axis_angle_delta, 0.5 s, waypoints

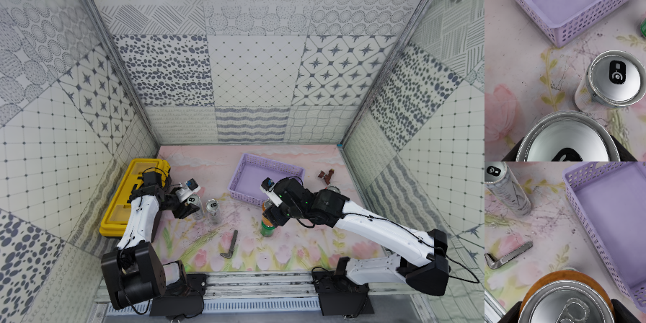R 205 -42 229, 42 39 -82, 69 -73 0, 65. L 269 266 152, 35 -58 -74, -85 -52 0, 57. Camera -117 76 891, 63 -2 -77, -2 -100 1

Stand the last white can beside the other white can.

right position: 0.5 -0.2 1.0; rotation: 0.64 -0.65 -0.41 4.4; gripper: 4.8
left position: -1.0 -0.6 -2.0; rotation: -0.69 -0.65 -0.33 3.3; gripper: 3.9
